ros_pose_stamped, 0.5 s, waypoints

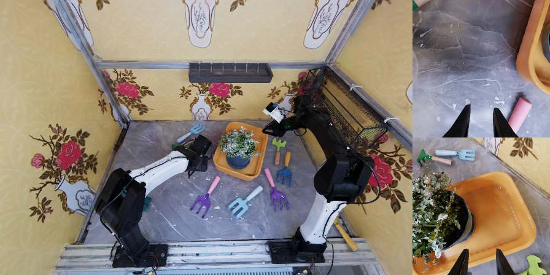R 474 -251 213, 41 54 -74, 76 -65 -6, 30. L 348 80 101, 41 -10 -91, -9 -99 7, 24. Camera -60 56 796, 64 -2 -77, -2 -100 0
right_pose: {position: {x: 0.4744, y: -0.2507, z: 0.2133}, orientation: {x: -0.852, y: -0.378, z: -0.317, w: 0.176}}
right_gripper: {position: 0.0300}
left_pose: {position: {x: 0.3478, y: 0.0799, z: 0.1011}, orientation: {x: 0.976, y: -0.035, z: 0.212, w: 0.045}}
left_gripper: {position: 0.0238}

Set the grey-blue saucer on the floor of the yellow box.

finished: true
